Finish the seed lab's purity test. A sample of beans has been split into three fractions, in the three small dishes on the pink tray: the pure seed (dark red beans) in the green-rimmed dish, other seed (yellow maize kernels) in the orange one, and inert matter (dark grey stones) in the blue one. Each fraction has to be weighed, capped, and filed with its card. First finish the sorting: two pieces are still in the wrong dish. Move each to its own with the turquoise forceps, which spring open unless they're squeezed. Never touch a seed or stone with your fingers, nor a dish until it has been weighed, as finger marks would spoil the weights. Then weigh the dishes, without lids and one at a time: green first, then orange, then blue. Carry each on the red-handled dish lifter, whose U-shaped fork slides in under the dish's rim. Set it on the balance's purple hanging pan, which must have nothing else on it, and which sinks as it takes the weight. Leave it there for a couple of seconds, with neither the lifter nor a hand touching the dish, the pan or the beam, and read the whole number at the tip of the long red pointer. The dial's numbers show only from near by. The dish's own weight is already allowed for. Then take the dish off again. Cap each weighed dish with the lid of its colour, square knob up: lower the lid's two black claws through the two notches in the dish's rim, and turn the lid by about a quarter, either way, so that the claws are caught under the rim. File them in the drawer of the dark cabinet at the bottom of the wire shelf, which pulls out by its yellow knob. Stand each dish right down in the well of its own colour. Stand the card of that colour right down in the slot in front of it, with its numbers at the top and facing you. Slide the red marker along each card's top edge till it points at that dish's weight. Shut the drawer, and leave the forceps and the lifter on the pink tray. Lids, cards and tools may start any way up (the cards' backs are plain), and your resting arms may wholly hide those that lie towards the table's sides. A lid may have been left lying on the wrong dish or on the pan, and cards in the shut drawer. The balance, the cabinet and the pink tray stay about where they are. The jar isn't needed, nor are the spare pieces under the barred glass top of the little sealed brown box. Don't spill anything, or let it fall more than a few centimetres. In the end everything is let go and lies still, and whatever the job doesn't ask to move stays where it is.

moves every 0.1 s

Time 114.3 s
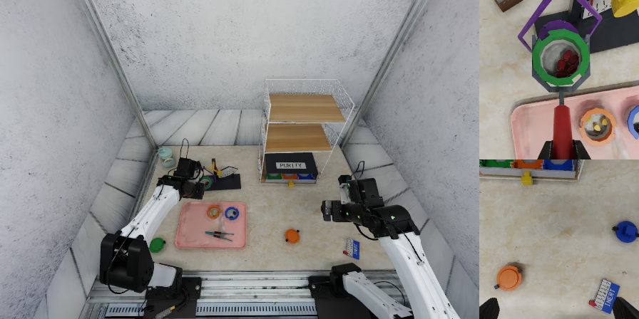C549 R583667340501584555600499500093 L452689371509588546598500482014

L499498502
L499499501
hold
hold
hold
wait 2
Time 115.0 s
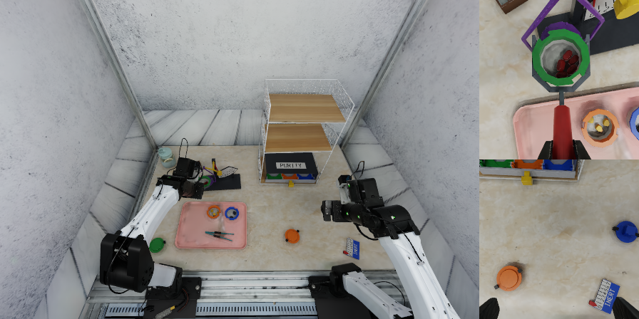C549 R583667340501584555600499500093 L452689371509588547598500482014

hold
hold
hold
hold
hold
L500499505
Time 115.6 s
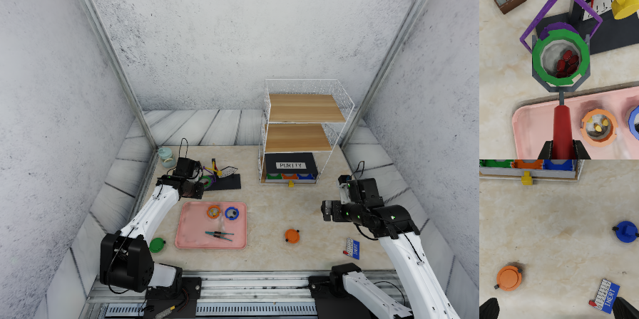C549 R583667340501584555600499500093 L452688372509588547598500481014

L501499510
L502500513
L502502513
L502505512
L503506513
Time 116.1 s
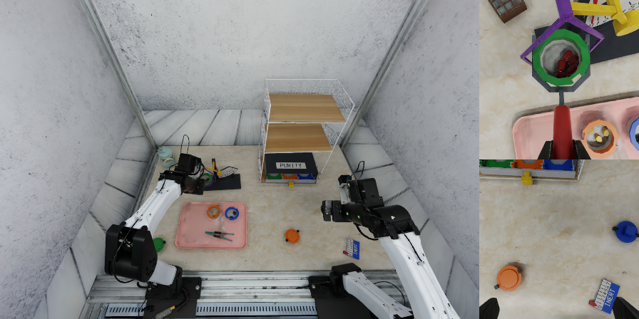C549 R583667340501584555600499500093 L453689377509588546598500481014

L502505509
L502504505
L501503502
L501503501
L501508500
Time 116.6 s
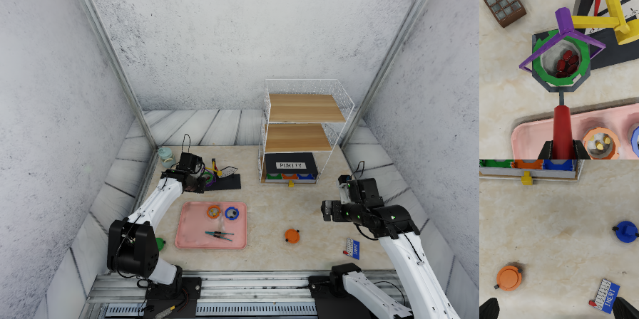C549 R583667340501584555600499500093 L453690379509588547598500481014

L501512499
L500517498
L499522496
L499525495497501500490
L498524496497501500490
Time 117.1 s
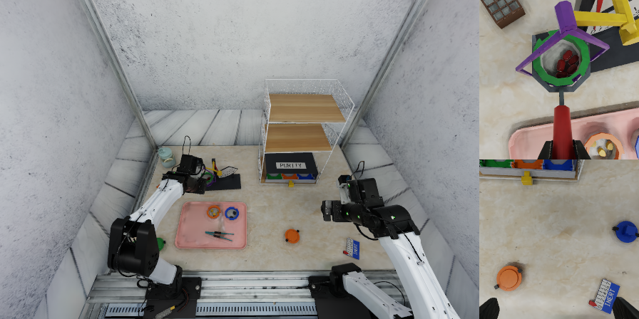C549 R583667340501584555600499500093 L453693380510587548598499481014

L498522496
L499520496
L499519495
L498520495
L498521495497500501490
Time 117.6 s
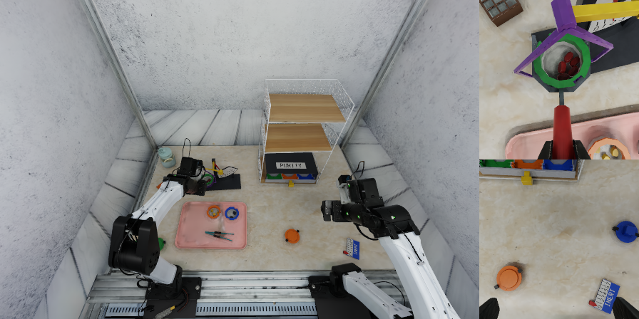C549 R583667340501584555600499500093 L453696380511587549598499481014

L498520495
L498517494
L498514494
L498512494
L498511494
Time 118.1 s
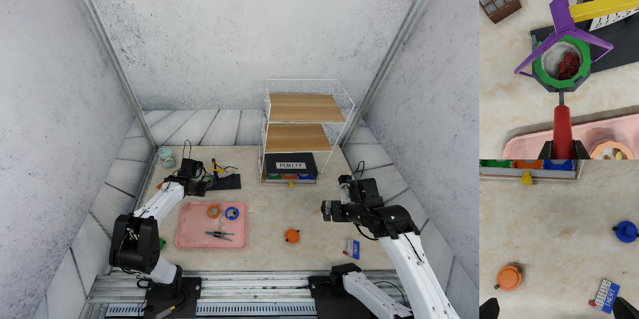C549 R583667340501584555600499500093 L453698380511587549598499480014

L498511494
L498510494497500501490
L499507495
L499504497
L499502498
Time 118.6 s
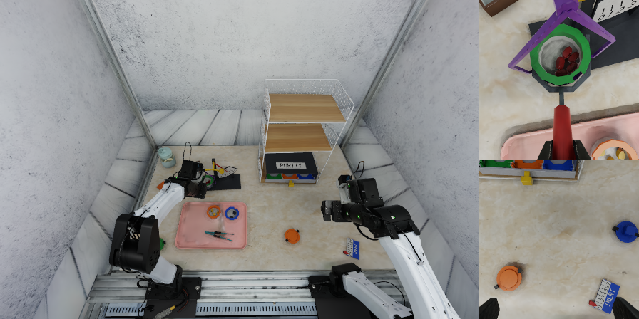C549 R583667340501584555600499500093 L452701379510588547598499480014

L500502498
L500502498
L500502498
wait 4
L500502499
L499503499
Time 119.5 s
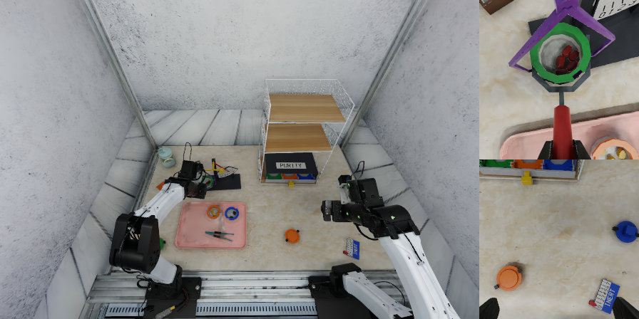C549 R583667340501584555600499500093 L452701379510588546598499480014

L498503493
L497502487
L497498483
L496491482503500499490
L497486484505500499490
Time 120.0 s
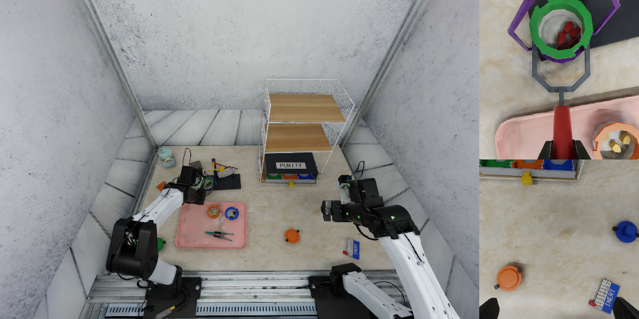C549 R583667340501584555600499500093 L451704372510589544598499480014

L497487486504500499490
L497490488
L498492493
L498492493
L498491493
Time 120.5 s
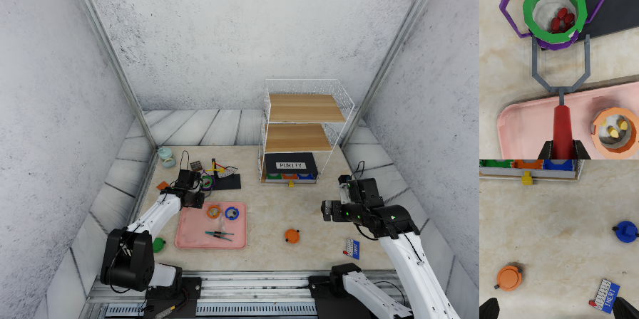C549 R583667340501584555600499500093 L450703368510589545598499480014

L498491491
L497490491
L498491492
L498492495
L499493498
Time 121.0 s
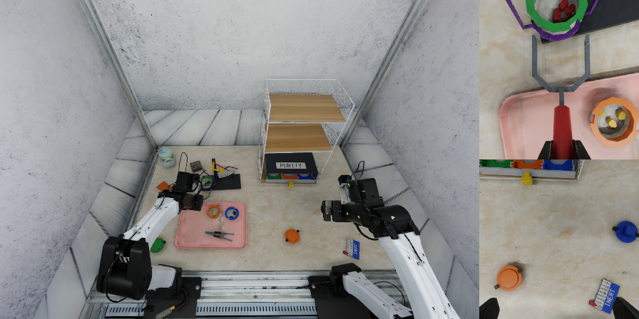C549 R583667340501584555600499500093 L450702365510589545598499480014

L499494499
L499494500
L499494500
L499494500
L500496500
L500498500
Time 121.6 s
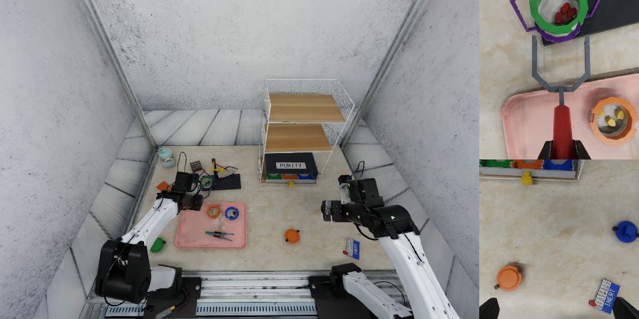C549 R583667340501584555600499500093 L450701365510588547598499481014

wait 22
L501499504
L501499507500499500490
L502498509
L502498512
L502497514
L501498515
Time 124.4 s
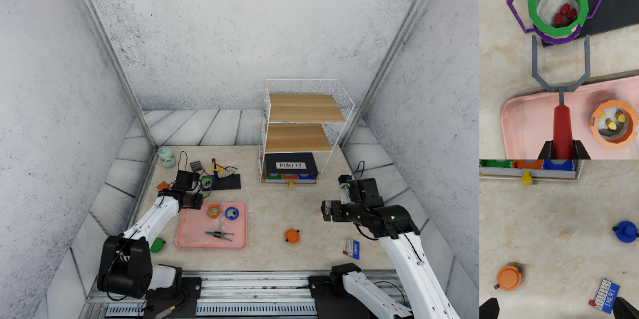C549 R583667340501584555600499500093 L450701367510589545598499480014

L501498513
L501496511
L501495510
L501494510503499500490
L501495509
L501495509
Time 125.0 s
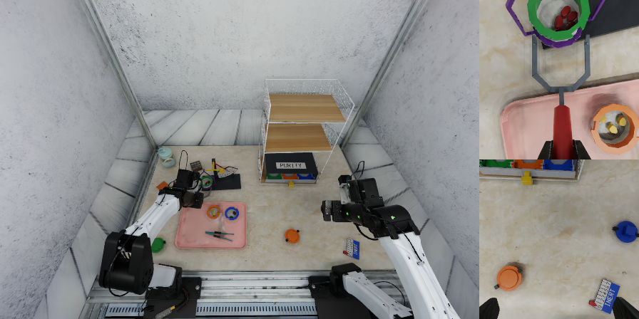C549 R583667340501584555600499500093 L450701368510589545598499481014

L501496508
L500497505
L500499502
hold
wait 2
L500498505
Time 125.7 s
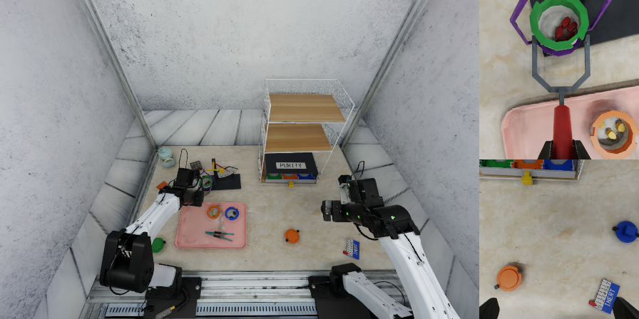C549 R583667340501584555600499500093 L450701370510588547598499481014

L500496511
L501496515
L502498515
L502501513
L502502511
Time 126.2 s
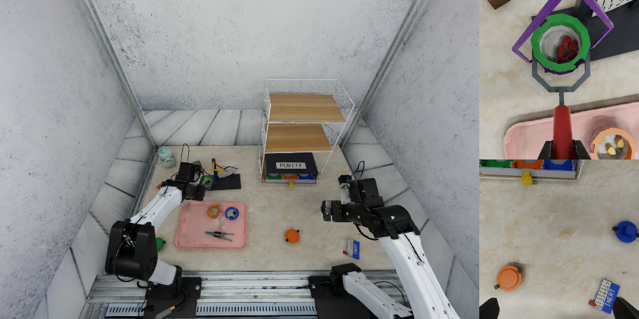C549 R583667340501584555600499500093 L451699376510588547598499481014

L501503509
L501502505
L500501505
L501501506
L501501509
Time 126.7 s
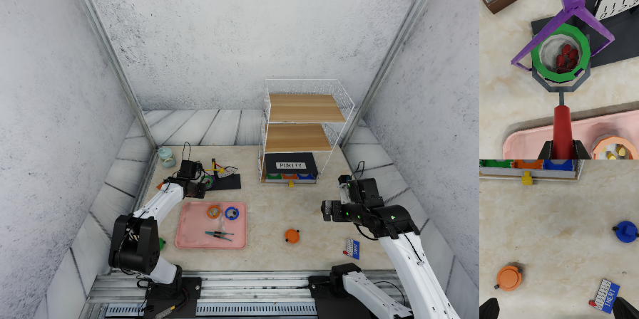C549 R583667340501584555600499500093 L452700379510588547598499481014

L501502509
L500502506
L500501503
hold
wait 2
L500496500
